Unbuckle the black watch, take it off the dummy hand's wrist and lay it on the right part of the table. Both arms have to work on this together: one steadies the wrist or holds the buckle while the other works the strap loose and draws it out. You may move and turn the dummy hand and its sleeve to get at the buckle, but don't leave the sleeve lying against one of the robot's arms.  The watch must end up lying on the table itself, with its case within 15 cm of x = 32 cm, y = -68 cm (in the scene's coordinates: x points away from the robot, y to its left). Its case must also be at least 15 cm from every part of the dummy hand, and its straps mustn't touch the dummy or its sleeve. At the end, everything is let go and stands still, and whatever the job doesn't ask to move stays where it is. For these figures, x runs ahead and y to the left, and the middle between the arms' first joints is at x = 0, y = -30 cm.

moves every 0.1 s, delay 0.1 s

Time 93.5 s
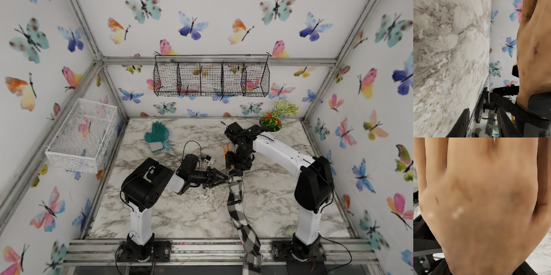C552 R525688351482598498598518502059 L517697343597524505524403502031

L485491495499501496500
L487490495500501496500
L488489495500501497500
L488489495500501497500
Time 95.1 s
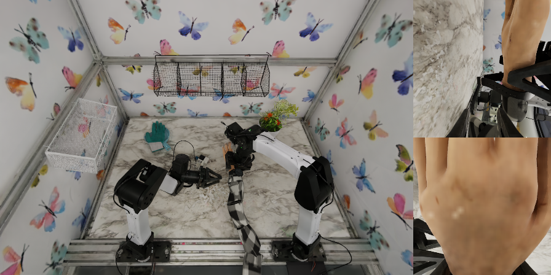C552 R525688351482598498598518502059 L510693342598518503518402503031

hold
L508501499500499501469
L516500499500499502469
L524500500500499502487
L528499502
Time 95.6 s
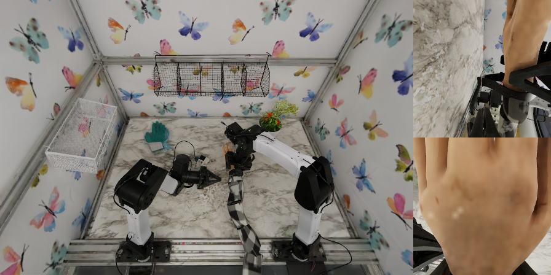C552 R525688351482598498598518502059 L512693341598519503518402503000

L528498506501498503500
L525501508500497503500
L521505507499497504500
L516508506498497504500
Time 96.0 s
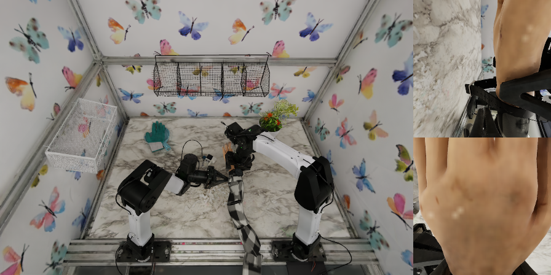C552 R525688351482598498598518502059 L520690340598519502519402500000

L514510506497497504500
L513510506497497503500
L514509506498497503500
L512508505498497502500
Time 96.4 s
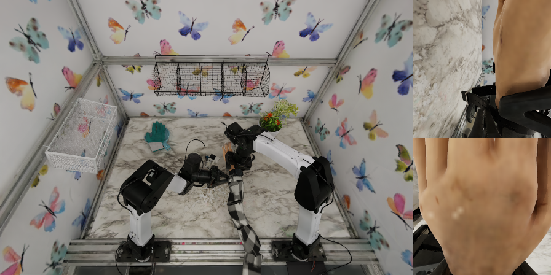C552 R525688351482598498598518502059 L523691341598520502520402502000

L512506505499498502500
L513506505
L512505505
L509506505
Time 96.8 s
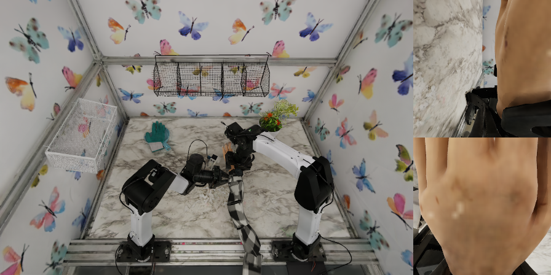C552 R525688351482598498598518502059 L525691341598520503520402502000

L507507505
L506507505
L506507505
L506507504
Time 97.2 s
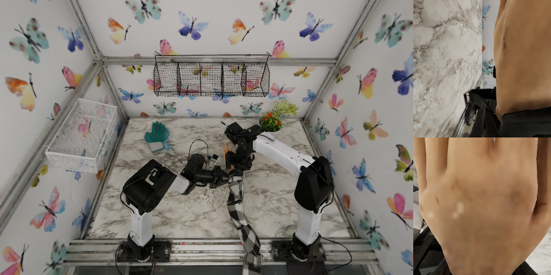C552 R525688351482598498598518502059 L526691341598521503520402502000

L505506503
L502504501
L501502501
hold
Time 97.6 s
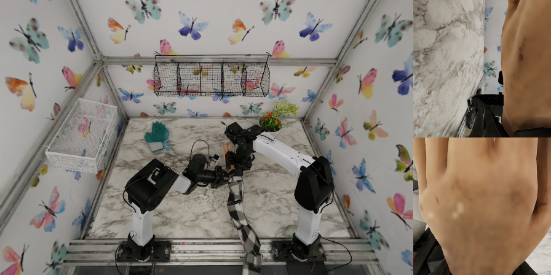C552 R525688351482598498598518502059 L527692342597522504522402503000

hold
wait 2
L502496500500500494500
L503492499500500488500
L502491499501500488500
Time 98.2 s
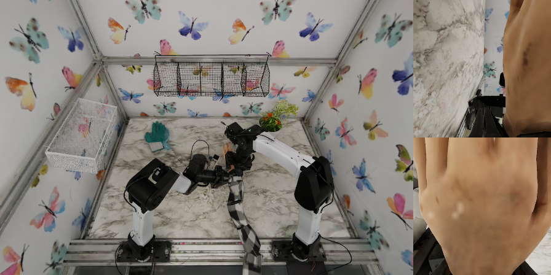C552 R525688351482598498598518502059 L527693343598521505520402504000

L500490497502501491500
L499488496503502494500
L499490495503502496500
L498494495502502497500
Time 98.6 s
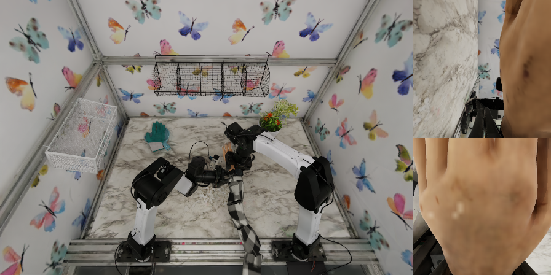C552 R525688351482598498598518502059 L528692343599514506514401505000

L498495494502502498500
L498497495
L499497496
L499497498
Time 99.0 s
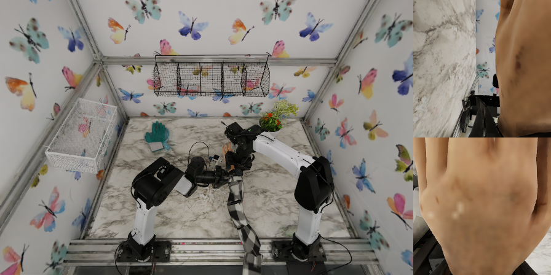C552 R525688351482598498598518502059 L528691343599512505512401504000

L499498499
L500498500
L500498500
L500498501
L500498501
L500498501
L500498501
L500498500
hold
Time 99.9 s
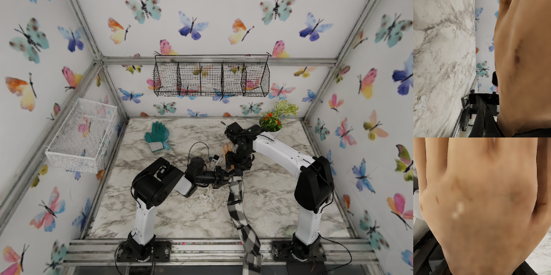C552 R525688351482598498598518502059 L528691342599512504512401503000

hold
hold
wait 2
L492506500499500503500
L484511500499500506500
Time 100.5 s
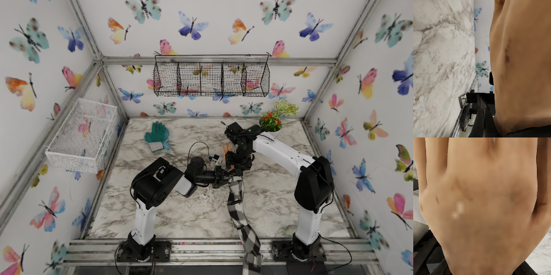C552 R525688351482598498598518502059 L528691342599512504512401502000

L471513499499500508500
L460513500499500509500
L465512500498500508500
R500503500500500499490 L464509497498502507540
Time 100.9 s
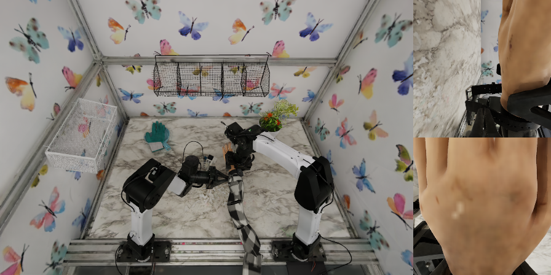C552 R525688351482598498598518502059 L519692342598518506518402502000

R500506501501500497490 L462508495497503507540
R500509501502500496490 L455507495497503507540
R501516502503501494490 L453505495497503507521
R500522501503500492490 L454507492496504507514
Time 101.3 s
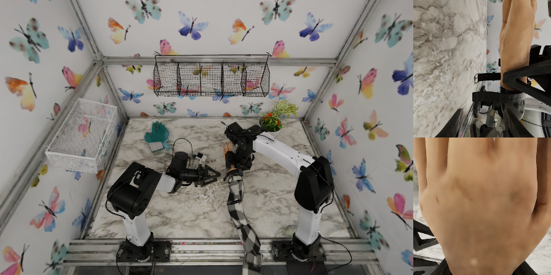C552 R525689352483599499599517501059 L507691344597524508524403500050

R500525501504500490490 L455508490495504507500
R499530502504500490490 L455506490494504506500
R500534504504500489490 L456502491495505505500
R501537504504501488490 L456500490495505505500
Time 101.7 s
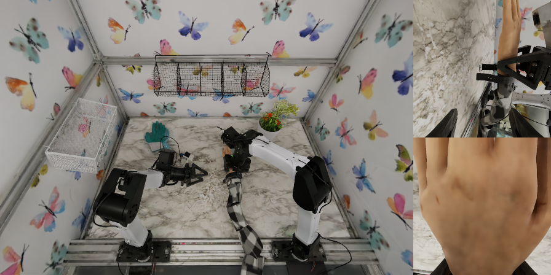C552 R525695352490599503599510502059 L492692345595531509531405501059

R499534505503501491490 L456500487495505505500
R497531505503501494490 L456500484494505504500
R496528505502500496490 L456501483492505503500
R492524505502500496490 L457503483491505503500
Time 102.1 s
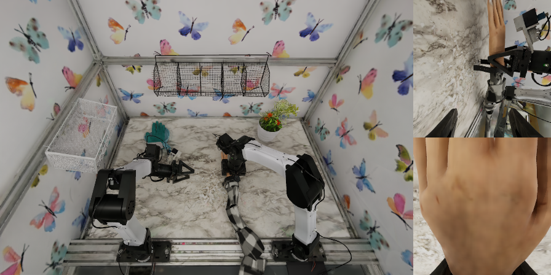C552 R524704353496600505600504501059 L476690346592538509538408497059

R488522504501500497490 L457502482491504503500
R484521503 L458501482492504504500
R477517504 L472501483492504502500
R471513507 L487502484491504500500
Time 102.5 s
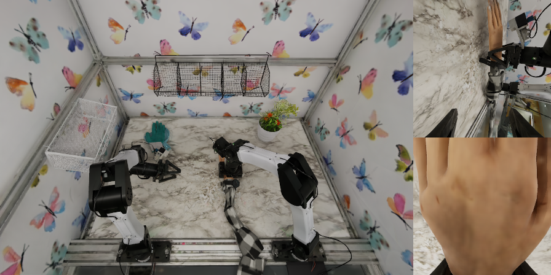C552 R522710353498600504600502501059 L462689346590542509542410497059

R467511508 L499502486491504499500
R469511506 L501502490491502499500
R480509503501501497490 L501502494492501499500
R485509502500502497490 L500502495492501498500
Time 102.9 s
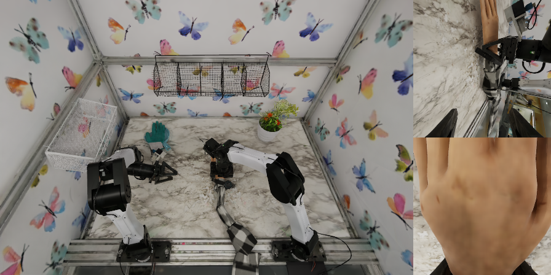C552 R511713356496600506600504503059 L459689344590543506543410497059

R488510500500502496490 L501502496493500498500
R488510501500501496490 L501501496494500499500
R491509500500501497490 L500499497497500499500
R492509501501501497490
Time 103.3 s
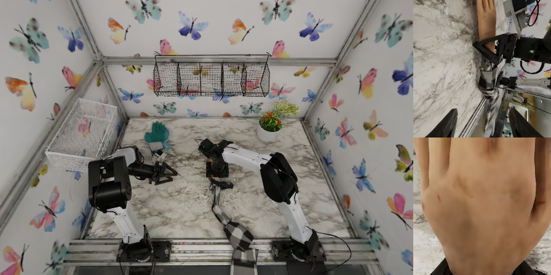C552 R507714356496600506600504502059 L460690343591542503542409501059

R494509501501501497490
R492510501501501497490
R492510501501500497490
R493512500501500497490
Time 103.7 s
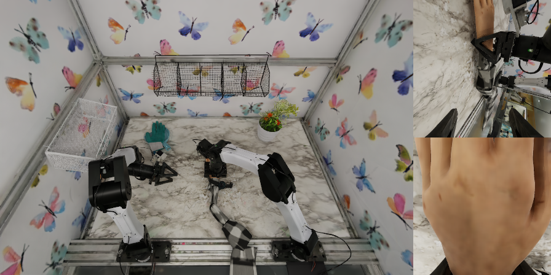C552 R505715356496600506600504501059 L460690342591542502542409503059

R494514500500500496490
R495513500500500496490
R496513499500500496490
R499512498500500496490
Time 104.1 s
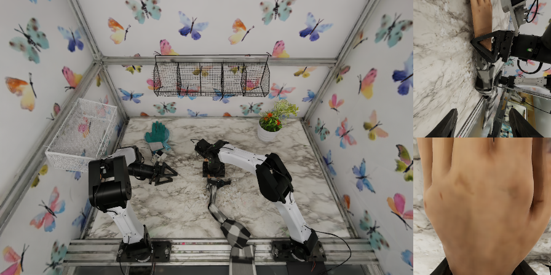C552 R503716357496600506600504501059 L460690342591542502542409502059

R500511498500500497490
R500511498500500496490
R500511498500500496490
R500510498500500497490
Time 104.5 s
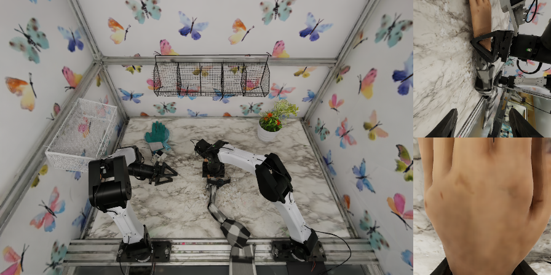C552 R503716357496600506600503501059 L460690342591542502542409502059

R501509498
R501509498
R501509498
R502508498
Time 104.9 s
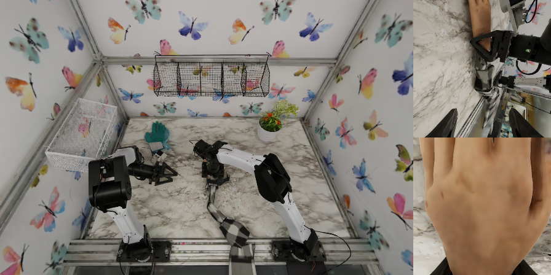C552 R503716357498600507600502501059 L460690342591542502542409502059

R502508498
R502508498
R502508498
R502508498
R502508498
R501508498
R502508498
R501505499499500499520
R501501500499500499520
R501501500499500499518
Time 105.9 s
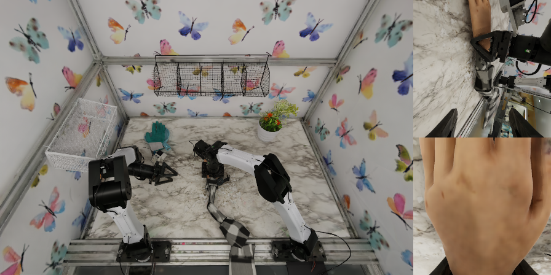C552 R502717357498600508600502501068 L460690342591542502542409502059

R500500500500500500500
R500500500
hold
hold
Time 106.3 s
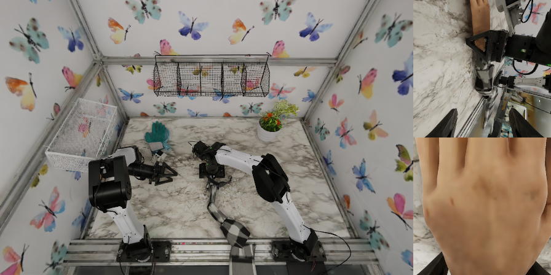C552 R502718358499600509600501501077 L460690342591542502542409502059

R502500498
R502500498
R502485498495500500500
R503471497492500499500
R504455495489507500500
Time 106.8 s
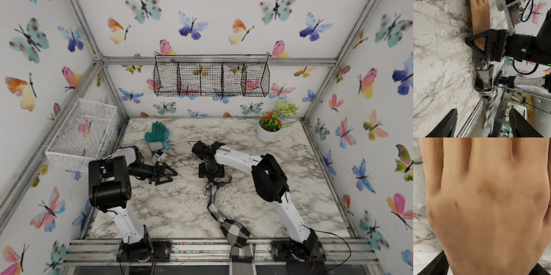C552 R501718358500600507600500501077 L460690342591542502542409502059

R507441493489514502500
R510446489491517502500
R516459485492518500500
R521472481492518498500
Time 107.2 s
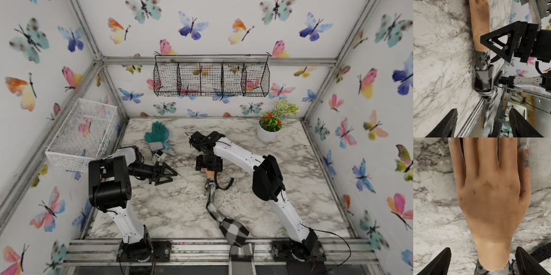C552 R499706359497600503600503492078 L460690342591542502542409502059

R519471483494518499500
R517469486497517501500
R516468487498517502500
R515466487499517503500
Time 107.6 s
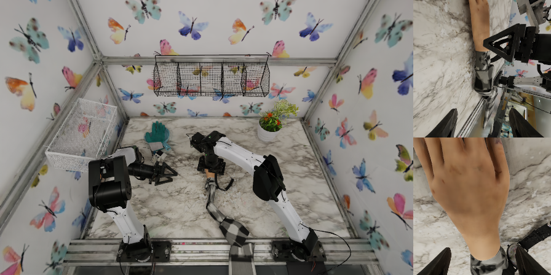C552 R502705355502600498597498477078 L460690342591542502542409502059

R513466489500517503500
R514469487500521503488
R515472485500526503488
R516474484501529503494
